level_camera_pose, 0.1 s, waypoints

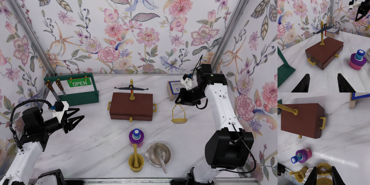R 199 647 481, -41 87 27, 91 40 10, 25. L -280 654 418, 78 18 60, 62 -1 -79, 48. Camera 865, 0 77 64, 100 0 0
R550662370459587527591540510025 L430664354578518560562499421048

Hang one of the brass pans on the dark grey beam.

R543649376442568546582548532000 L430664354578518559561499420048
